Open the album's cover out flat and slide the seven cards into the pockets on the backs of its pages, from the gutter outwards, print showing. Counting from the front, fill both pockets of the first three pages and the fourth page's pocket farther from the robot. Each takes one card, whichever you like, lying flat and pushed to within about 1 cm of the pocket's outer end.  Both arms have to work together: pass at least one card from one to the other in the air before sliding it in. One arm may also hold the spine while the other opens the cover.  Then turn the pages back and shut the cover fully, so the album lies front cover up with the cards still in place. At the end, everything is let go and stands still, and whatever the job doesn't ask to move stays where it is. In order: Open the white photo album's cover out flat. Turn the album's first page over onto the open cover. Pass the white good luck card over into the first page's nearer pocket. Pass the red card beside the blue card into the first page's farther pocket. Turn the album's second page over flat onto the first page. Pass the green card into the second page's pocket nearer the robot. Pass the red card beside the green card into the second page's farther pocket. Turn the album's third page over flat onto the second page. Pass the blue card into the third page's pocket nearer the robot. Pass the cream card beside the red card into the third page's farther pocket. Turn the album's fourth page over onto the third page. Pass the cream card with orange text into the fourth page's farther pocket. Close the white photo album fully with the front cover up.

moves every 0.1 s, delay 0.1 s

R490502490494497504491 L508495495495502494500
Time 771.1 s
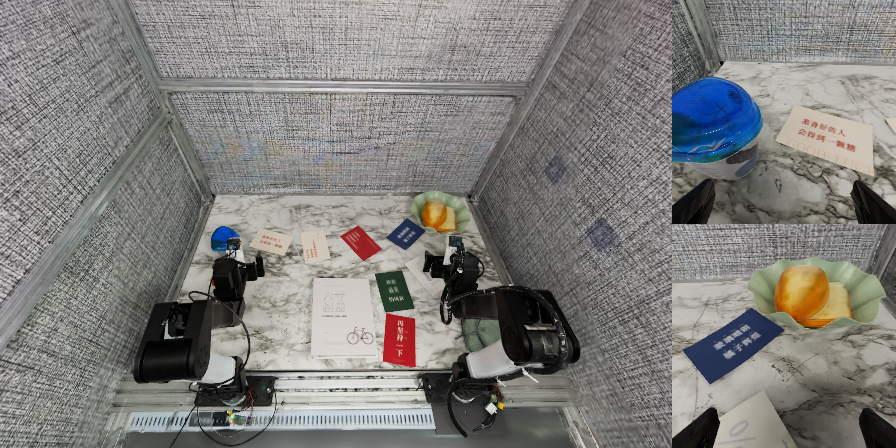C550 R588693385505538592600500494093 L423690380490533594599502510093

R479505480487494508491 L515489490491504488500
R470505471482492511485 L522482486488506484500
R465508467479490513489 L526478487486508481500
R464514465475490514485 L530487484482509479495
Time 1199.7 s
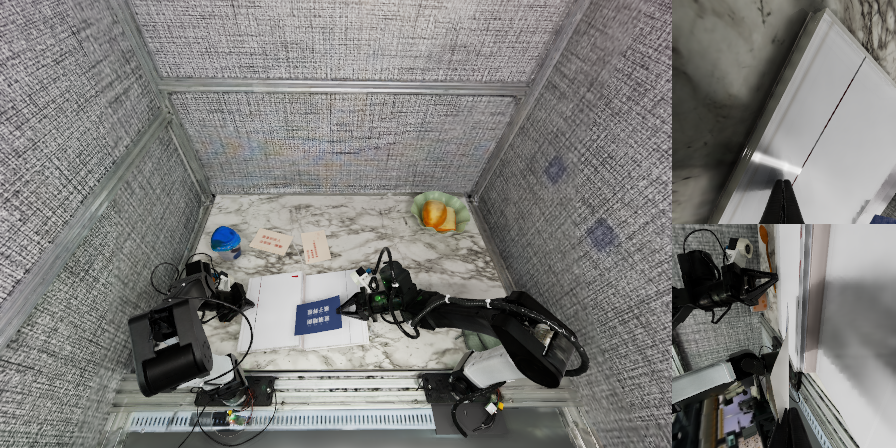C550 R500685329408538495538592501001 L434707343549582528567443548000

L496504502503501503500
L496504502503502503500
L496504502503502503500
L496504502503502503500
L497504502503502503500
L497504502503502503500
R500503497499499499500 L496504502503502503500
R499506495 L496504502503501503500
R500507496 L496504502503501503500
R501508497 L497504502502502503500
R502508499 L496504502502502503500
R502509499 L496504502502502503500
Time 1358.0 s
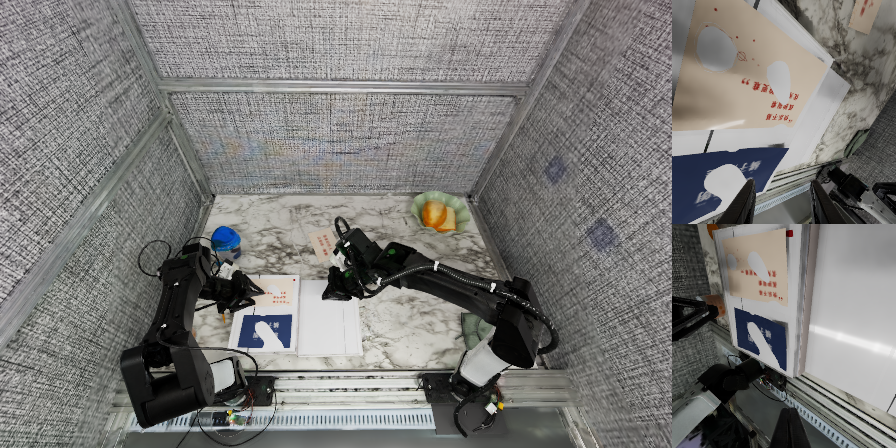C550 R490671333435576493576565505000 L445680338562576519565437543042

R515500506502504497500 L528446539521501486510
R513501505502503497500 L522453535520500488500
R511502506502503497500 L519455532519500489519
R508505504501502497500 L517456530519500489519
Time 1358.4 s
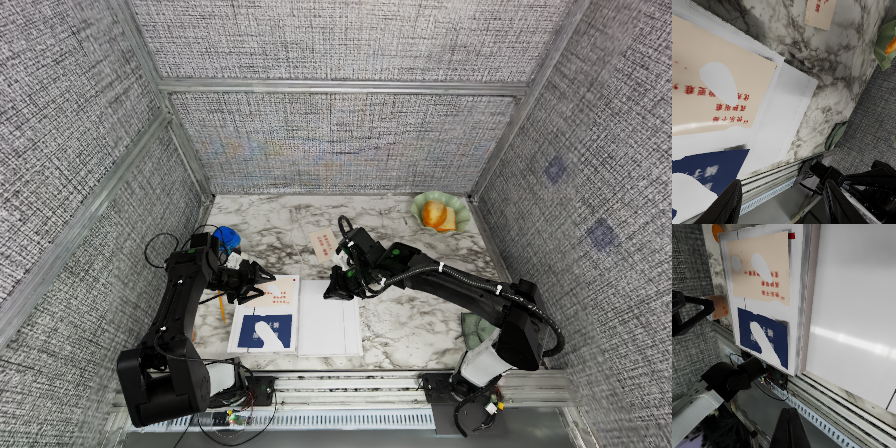C550 R492670333434575495575566505000 L452673343568569523559429538060

R506506501 L517455529519501490510
R503503500 L516456528519501491500
L515458526518502492500
L513460525518502492500
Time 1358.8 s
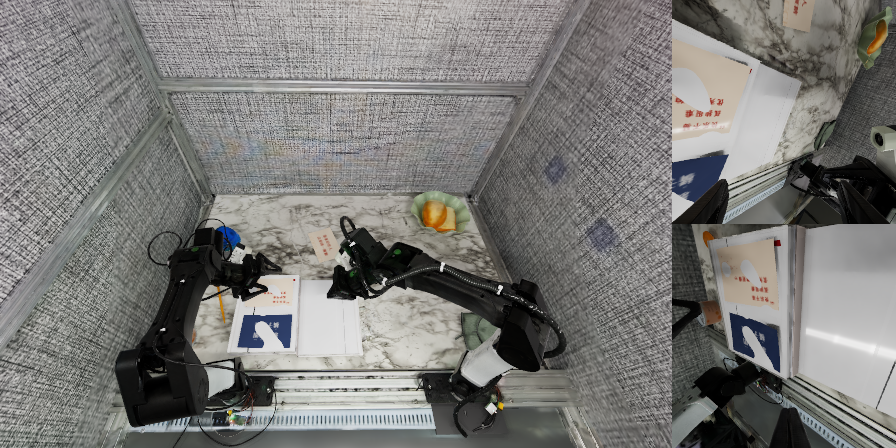C550 R494671334437577497577563503000 L456670346572565525556425535074

L512461524518502492500
L511462523517501492500
L512462522517502492500
L511461522517502493500
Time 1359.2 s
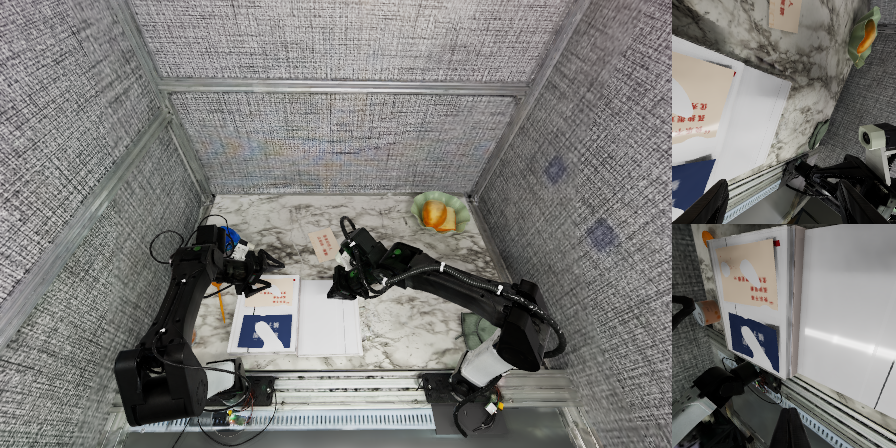C550 R494671334437577497577563504000 L458667347573562527554423533074

L510463520517502494500
L508465519516502494500
L507467518515502494500
L506467517515502494500
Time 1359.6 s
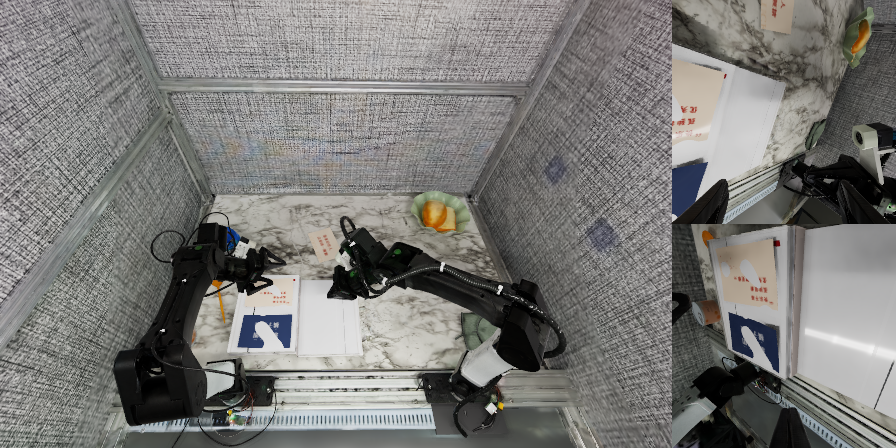C550 R494671334437577497577563504000 L459666348574561527553421532074

L506468517515501495500
L506468517515501495500
L505472515514501496500
L504480511511501497500
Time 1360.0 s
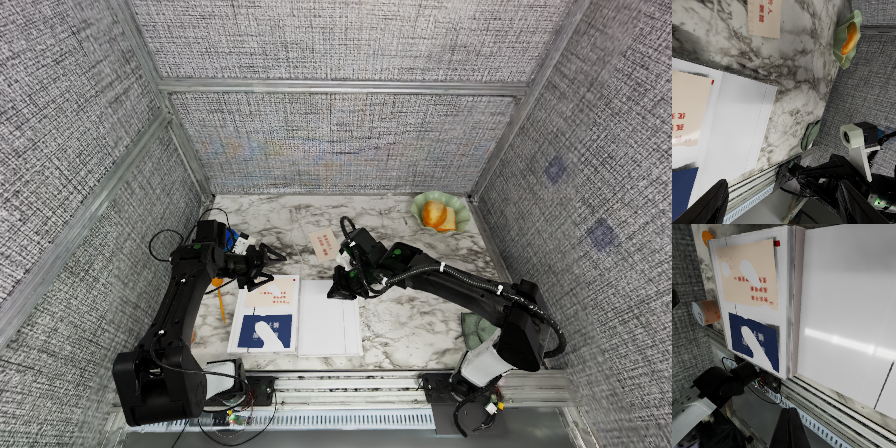C550 R494671334437577497577563504000 L460662351576558531551418527074

L502489507507501498500
L501496504503501499500
hold
hold
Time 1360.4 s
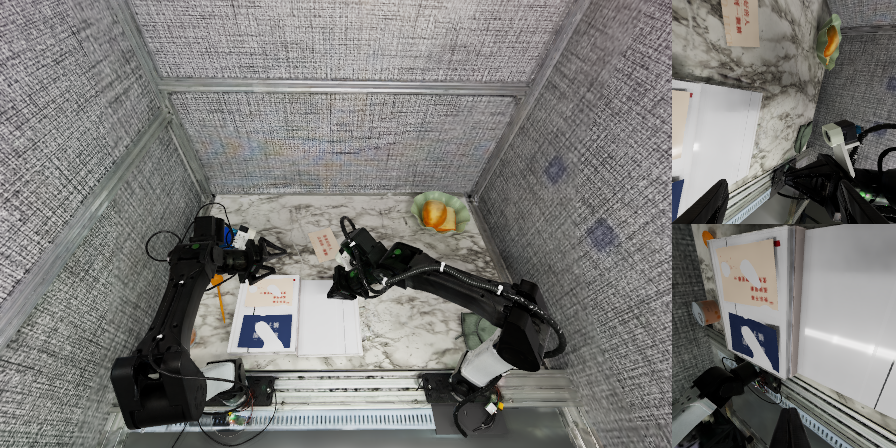C550 R494671334437577497577563504000 L461658353578553534549415520074

L499502500
L499502500
L499502500
L499502500
L499503500
L499503499
L499502499
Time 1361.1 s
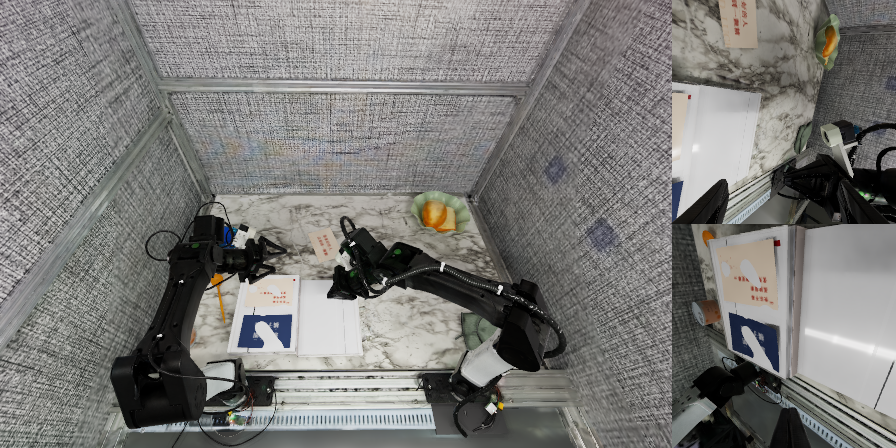C550 R494671334437577497577563504000 L461658353578553534549415520074

L499502499
hold
hold
hold
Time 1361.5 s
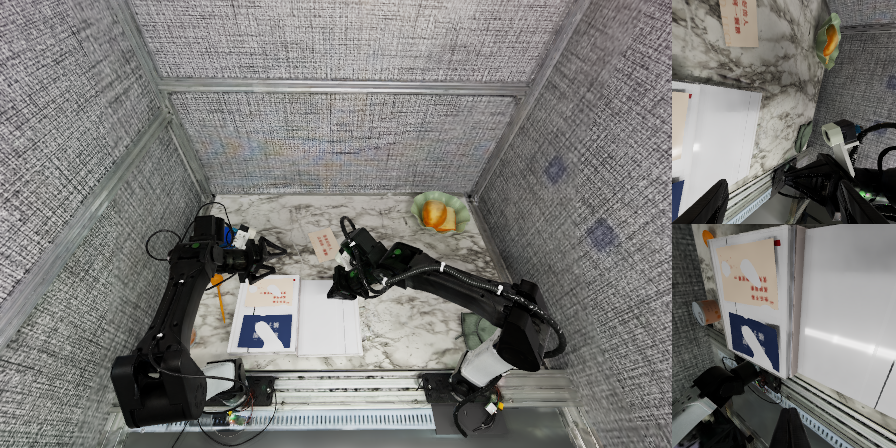C550 R494671334437577496577563504000 L461658353578553534549415520074

R505504500500500496500 L490511494498498504482
R510508500500500491500 L481522489496497507482
R516512500500500487500 L472531484495495510490
R516515500500501487500 L476530484494496509500
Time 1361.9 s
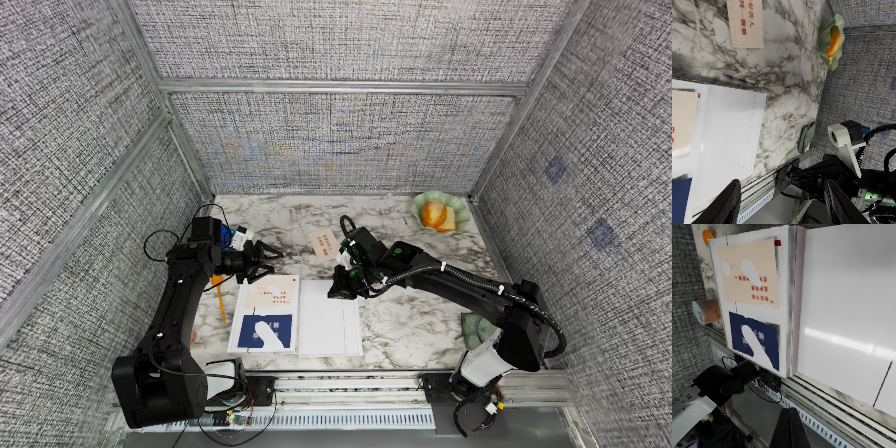C550 R494670334438578497578562505000 L458660352576555534551417521057

R519522500499501484500 L476532481494497510481
R521526500499501482500 L475532480495497511481
R523527500499501480500 L470538478494496512490
R520526500499501483500 L477531480495497510500
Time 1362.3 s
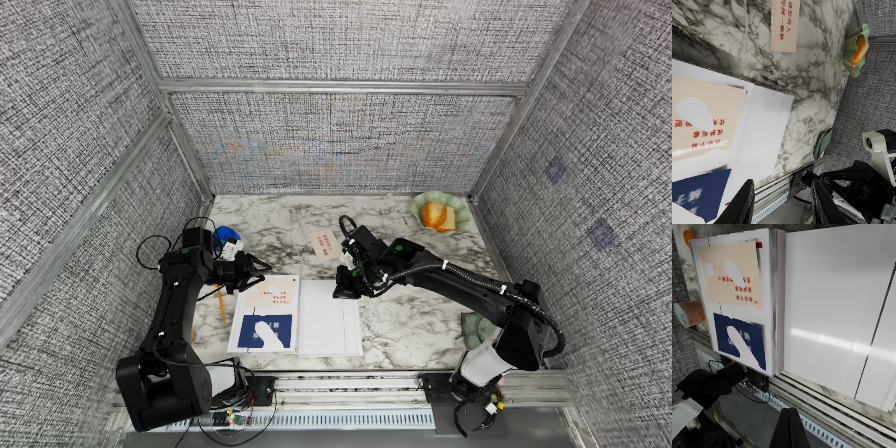C550 R498671334445584498583555505000 L450668348569563535556422528039

R521527499499500482500 L477530480495498510481
R522527499499500481500 L476531479494498511481
R523528499499500479500 L471536477493496512490
R520525499498500482500 L478530480494497510500
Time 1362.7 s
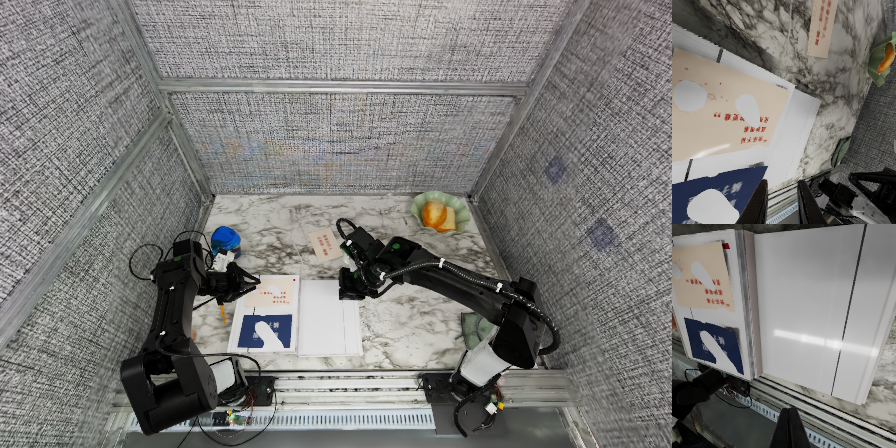C550 R503675335455589499589545505000 L442676344562570535561429534020

R522525498498501482500 L477531479494498510480
R524525498499501481500 L475532479494498511480
R525526498499500479500 L471537477493497512494
R522523499499500481500 L478530480494498510500
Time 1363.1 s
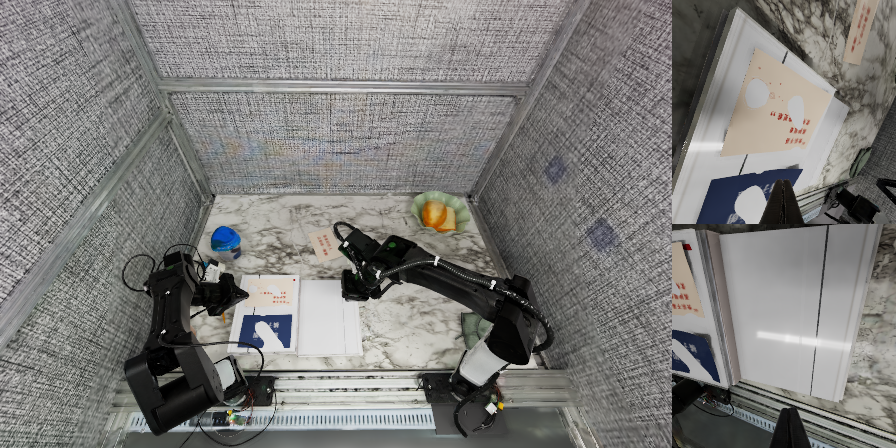C550 R507678335466594500594534504000 L434685339554577534566436540000

R525526498499500478500 L487534487495500507500
R531529497499500475500 L494539492497500505500
R536532496499500471500 L495541494497500503500
R539533495499500469500 L494536496498500503500
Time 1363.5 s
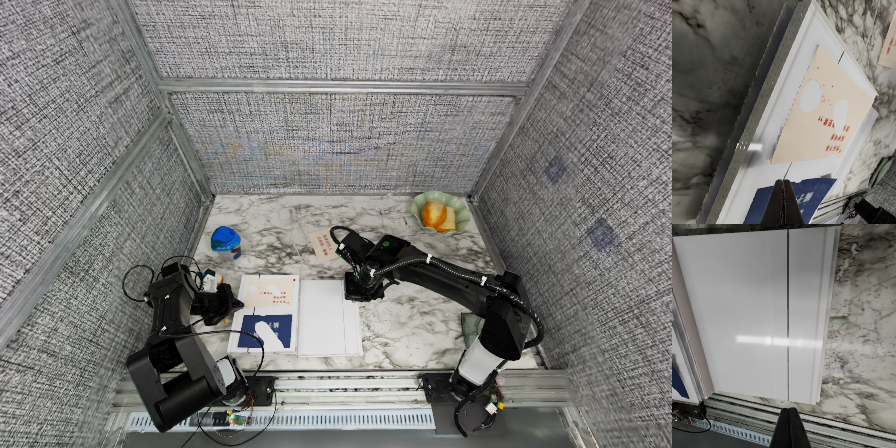C550 R513684336483599501599517503000 L431696335550581531569442543000

R531525495499499475500 L491529499
R522517495499499482500 L491528499
R516511495499499488500 L492526497
R512509495498499490500 L494525496
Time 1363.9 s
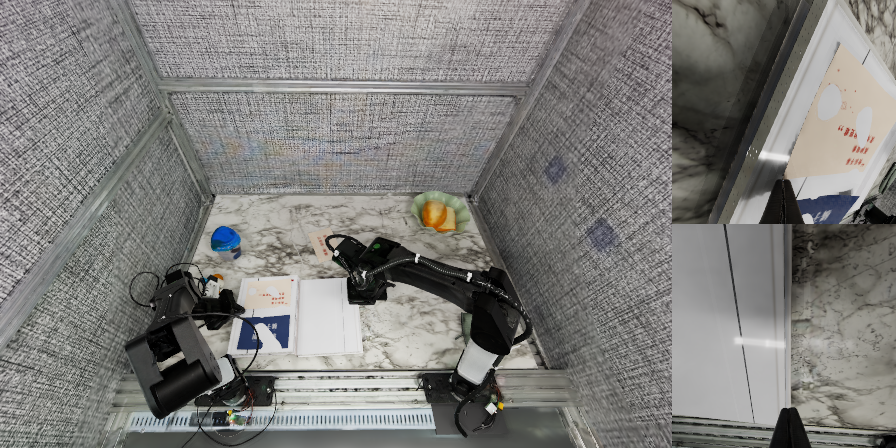C550 R518688337496600502600504503000 L429703336549581531569442543000

R510515495498499491500 L495519495
R509521494498499491500 L497513494
R508521495498500492500 L498509493
R507522495498500493500 L499509492497499501500
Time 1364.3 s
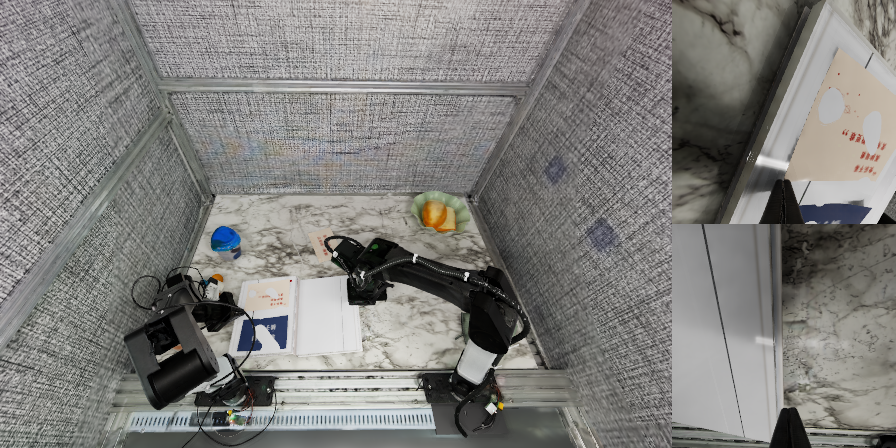C550 R518689337498600502600501503000 L428706337548581532570442542000

R507522495498500494500 L500509491496499501500
R506523495498500494500 L501509490496499501500
R506522495498500494500 L501509490495499501500
R505521495499500495500 L501509490495499501500
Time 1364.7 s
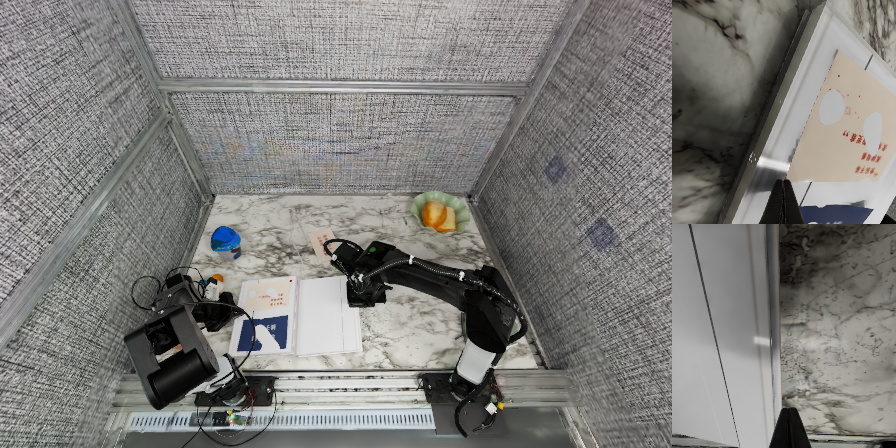C550 R518692337499600501600501504000 L427706337548582532570442541000

R505521495499500495500 L500509490495499501500
R505521495498500495500 L501509490495499501500
R505517496498501495500 L501508491495499501500
R506516496498501494500 L501505493497499500500
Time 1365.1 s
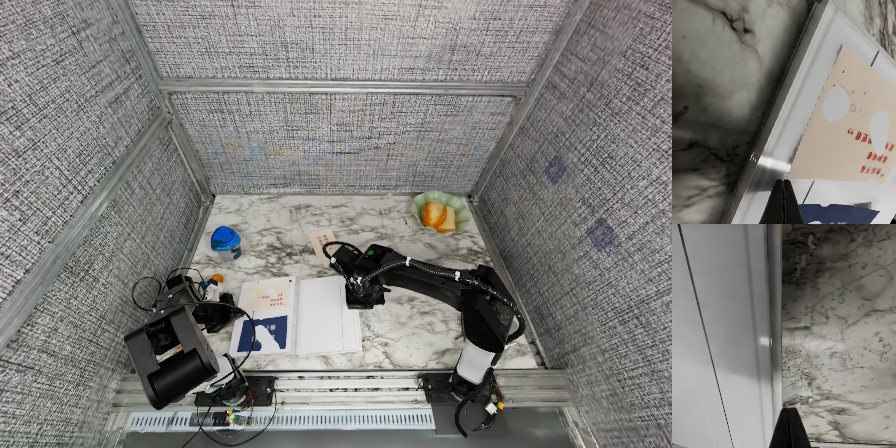C550 R517695337499600502600501504000 L427707336547583531571444542000

R507514494498501494500 L501505494497499500500
R508513494498501494500 L501505494497499500500
R508512494498501494500 L502504495
R508512494498501494500 L502504494497499500500
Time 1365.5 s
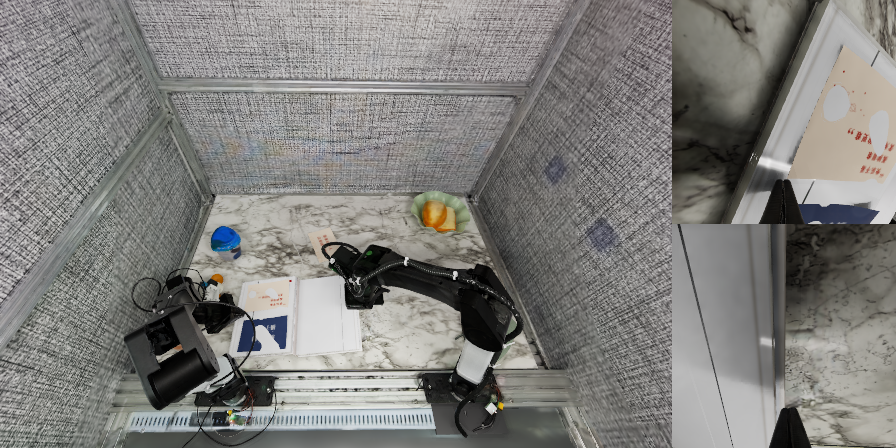C550 R517696337500600502600500504000 L427707336547582532571443542000

R508511495498501495500 L502504494
R506507496499500496500 L502504494
R504503498 L502504494497500500500
L502504494497500500500
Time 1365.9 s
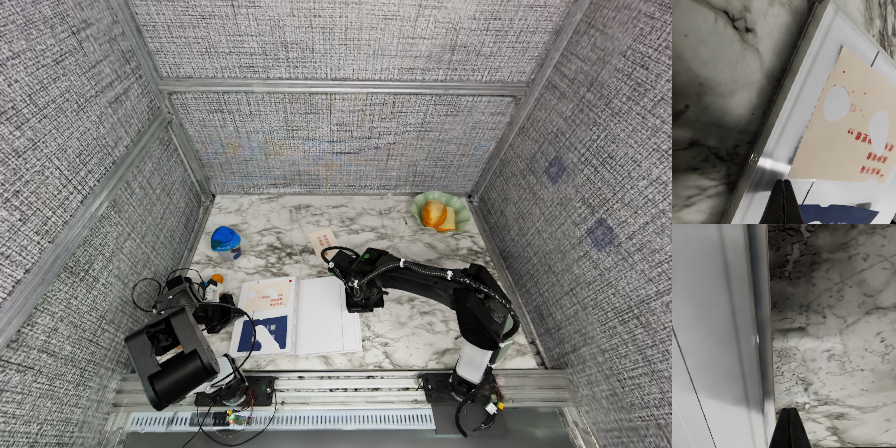C550 R519699336504600500600496504000 L427707336547582532571443542000

L502504494497500500500
L502504494497500500500
L502504494497500500500
R498502499 L502504494497500500500
R496504499 L502504494497500500500
R495504499 L502504494497500500500
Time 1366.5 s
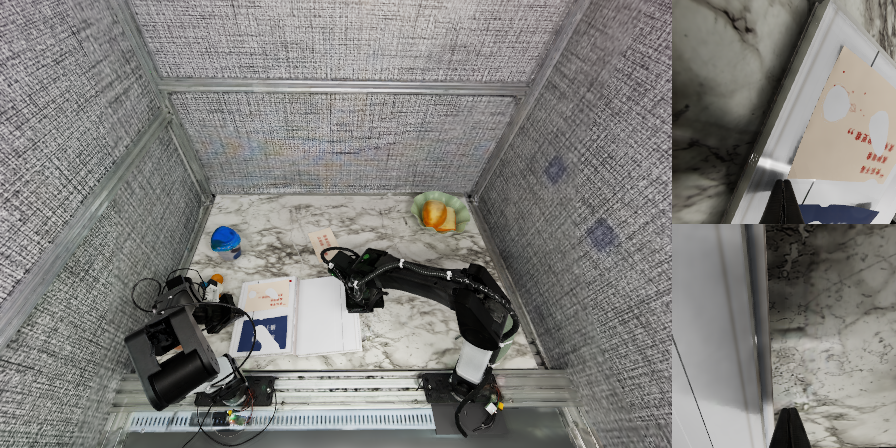C550 R519699335505600500600495504000 L427707336547582532571443542000

R493503500 L502504494497500500500
R491502501 L502504494497500500500
R491501502 L502504495497500500500
R489500503 L502504494497500500500
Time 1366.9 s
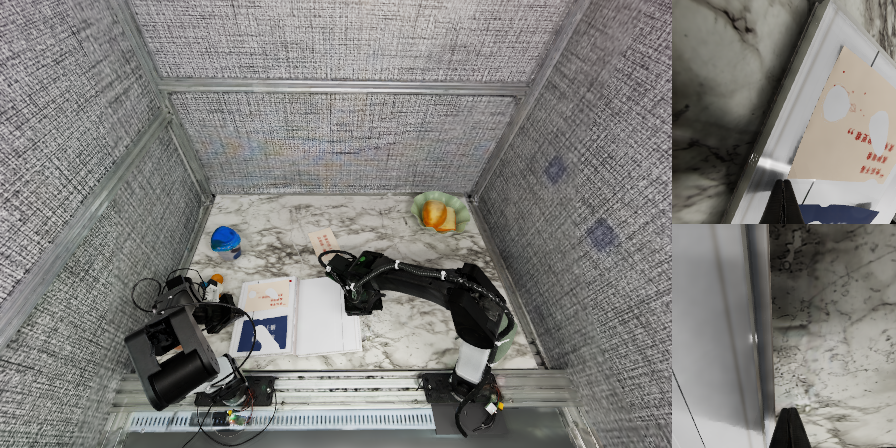C550 R519701334507600499600493504000 L427707336547582532571443542000

R487498504501501503500 L502504494497500500500
R488497505502501504500 L502504494497500500500
R488495506502501504500 L502504494497500500500
R490494505502500504500 L502504494497500500500
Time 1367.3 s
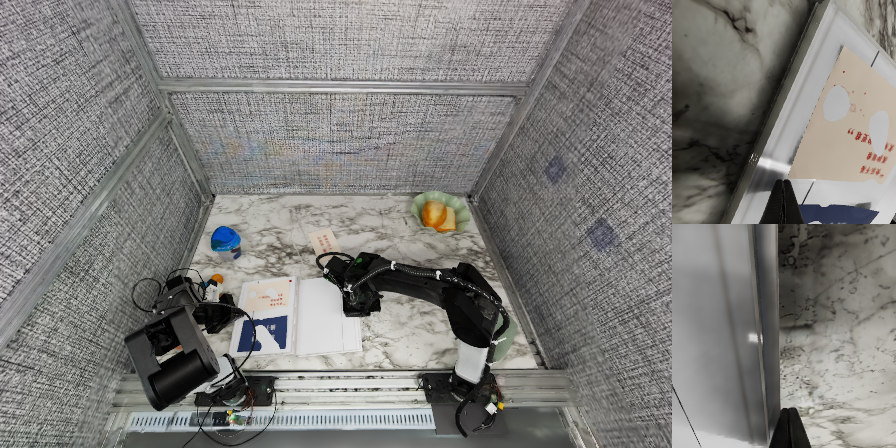C550 R518702334508600498600492504000 L427707336547582532571443542000

R490494505502500504500 L502504494497500500500
R490494505502500504500 L502504494497500500500
R490494505502500504500 L502504494497500500500
R491495505502500504500 L502504494497500500500
R492496504501500504500 L502504494497500500500
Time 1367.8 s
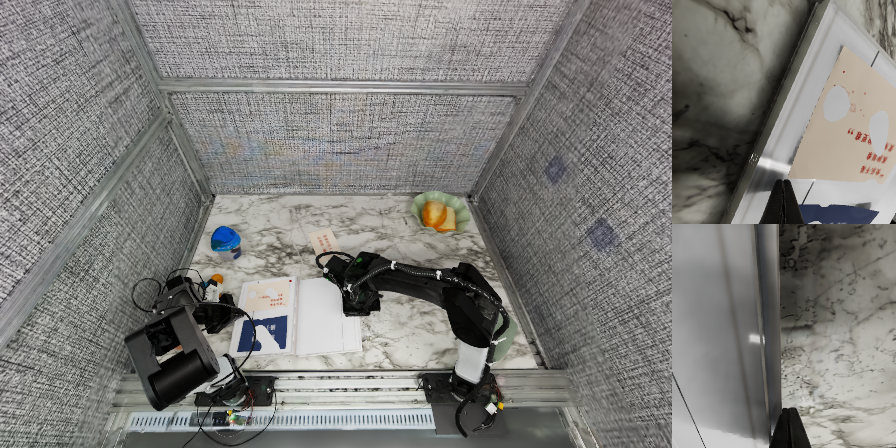C550 R518702334508600499600492503000 L427707336547582532571443542000

R493498502501500503500 L502504495497500500500
R493498502501500503500 L502504494497500500500
R493498502501500503500 L502504494497500500500
R494499502500500503500 L502504494497500500500
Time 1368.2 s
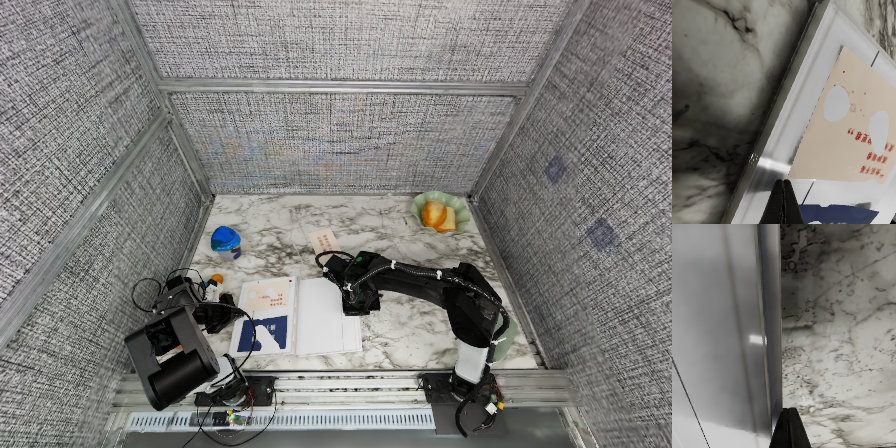C550 R518701334508600499600492503000 L427707336547582532571443542000

R494499502 L502504494497500500500
R494499502 L502504494497500500500
R494499502 L502504494497500500500
R495499502 L502504494497500500500
R495500502 L502504494497500500500
R495500502 L502504494497500500500
R495500502 L502504494497500500500
R495500502 L502504494497500500500
R495500502 L502504494497500500500
R495500502 L502504494497500500500
R496500501 L502504494497500500500
R496500501 L502504494497500500500
R496500501 L502504494497500499500
R496500501 L502504494497500499500
R496501501 L502504494497500499500
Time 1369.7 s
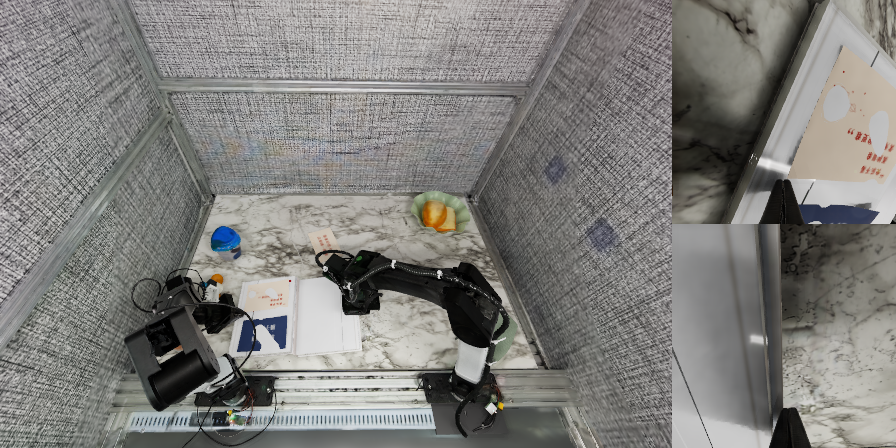C550 R517701335507600499600493503000 L427707336547582532570443543000

R497501501 L503504495497500500500
R497501500 L503504494497501500500
R497501500 L502504494497500500500
R497501500 L502504494497500500500
R497501500 L502504494497500500500
R497501501 L502504494496500499500
R497501500 L502504494496500499500
R497501500 L502504494496500500500
R497501500 L503504494496500500500
R497501500 L502504494496500500500
R494501500 L501505494497500500500
R491502500 L501505493497500500500
R491502500 L501505493497500500500
R489503500 L502505493496501500500
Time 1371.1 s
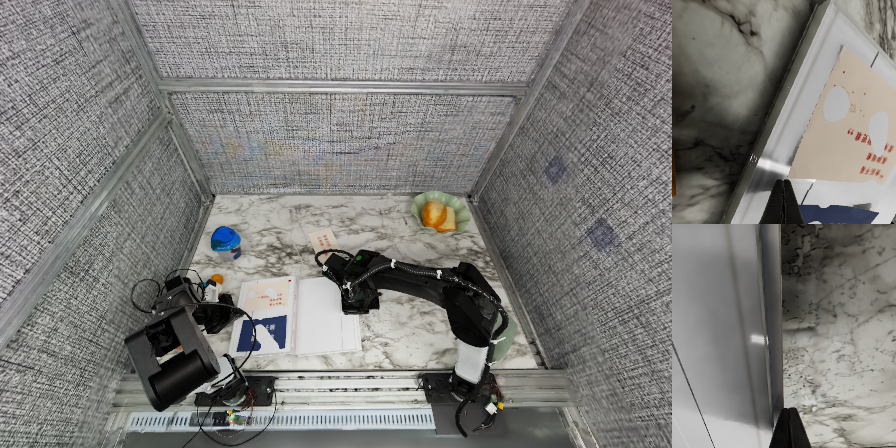C550 R517700335507600499600493503000 L427707336546582533570443543000

R487504499 L503505493496501500500
R486505499 L503505493496501500500
R485505499 L503505493496501500500
R485505499502499503500 L503505493496501500500
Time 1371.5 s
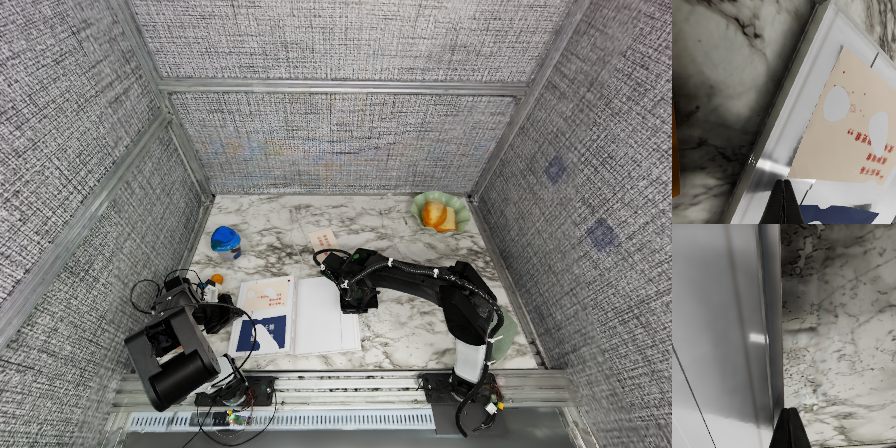C550 R516700335509600498600491503000 L426707336546582533570443543000

R485505499502499504500 L503505493496501500500
R485505499502499504500 L503505493496501500500
R485505499502499504500 L503505493496501500500
R485505499502499504500 L503505493496501500500
R485505499502499504500 L503505493496501500500
R485505499502499504500 L503505493496501500500
R485505499502499504500 L503505493496501500500
R485505499502499504500 L503505493496501500500
R485505499502499504500 L503505493496501500500
R485505499502499504500 L503505493496501500500
R485505499502499504500 L503505493496501500500
R485505499502499504500 L503505493496501500500
R489504500502499504500 L503505493496501500500
R492503501502499504500 L503505493496501500500
R494502501503498504500 L503505493496501500500
R497501502503498504500 L503505493496501500500
R497501502502498504500 L503505493496501500500
R499500502502498504500 L503505493496501500500
R501498502502499504500 L503505493496501500500
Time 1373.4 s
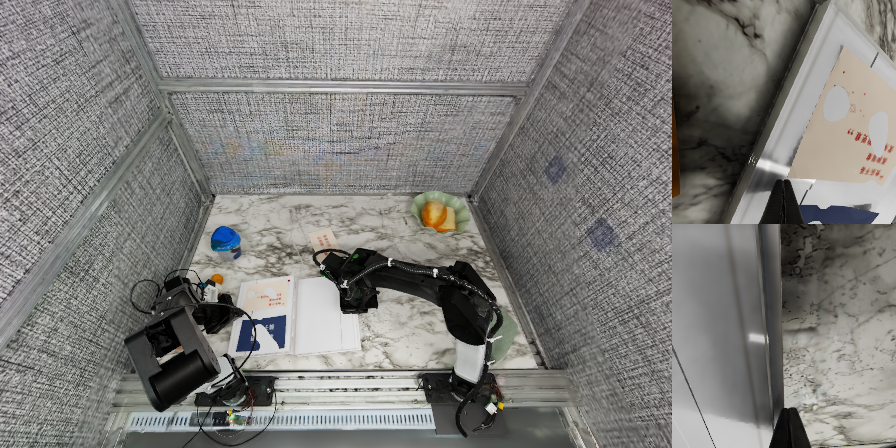C550 R516700335509600498600491503000 L426707336546582533570443543000

R501497502503499503500 L503505493496501500500
R501497502503499503500 L503505493496501500500
R501497501503499502500 L503505493496501500500
R501497501503499502500 L503505493496501500500
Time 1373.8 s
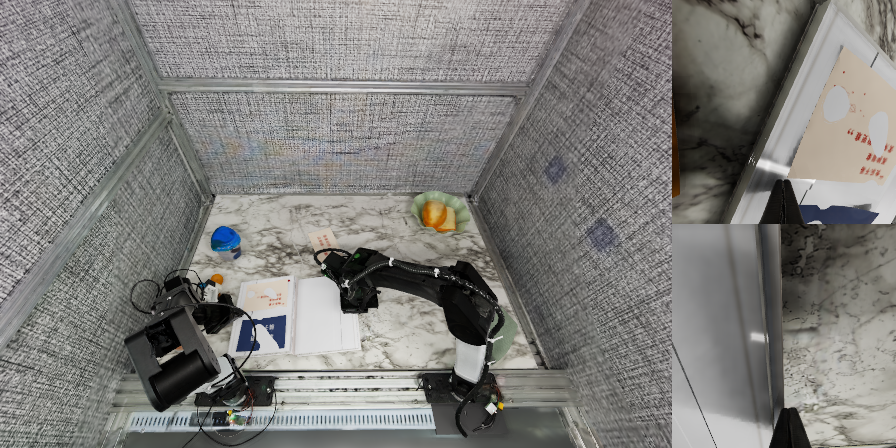C550 R516700335507600498600493503000 L426707336546582533570443543000

R501497502503499502500 L503505493496501500500
R501497502503499502500 L503505493496501500500
R501497501503499502500 L503505493496501500500
R501497501503499502500 L503505493496501500500
R501497502503499502500 L503505493496501500500
R501497502503499502500 L503505493496501500500
R501497502503499502500 L503505493496501500500
R501497501503499502500 L503505493496501500500
R501497501503499502500 L503505493496501500500
R501497502503499502500 L503505493496501500500
R501497502503499502500 L503505493496501500500
R502495502503499502500 L503505493496501500500
R504492502503498502500 L503505493496501500500
R504494502503498502500 L503505493496501500500
R503495502503499502500 L503505493496501500500
R516497497501499496500 L503505492496501500500
R516497497501500495500 L503505493496501500500
R516497497501500495500 L503505493496501500500
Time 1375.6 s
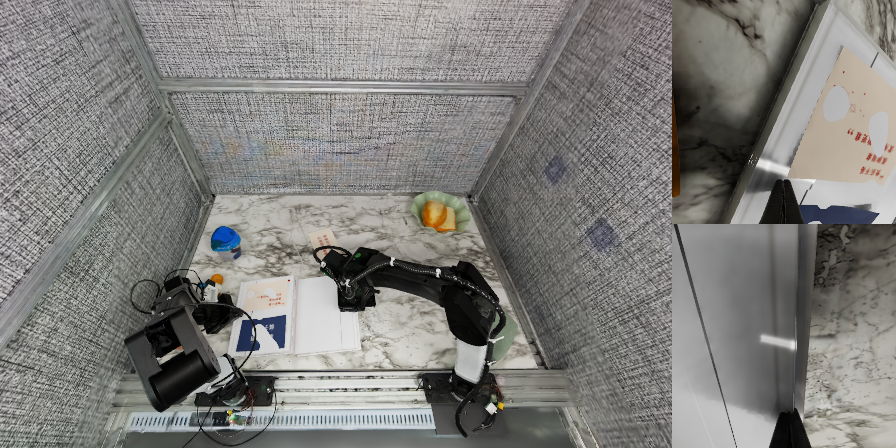C550 R513700337501600500600499504000 L426707336546582533570443543000

R516497497501500495500 L503505493496501500500
R516497497501500495500 L503505493496501500500
R516497497501500495500 L503505493496501500500
R515498497501500495500 L503505493496501500500
R515500496500500494500 L503505493496501500500
R515502495499500493500 L503505492496501500500
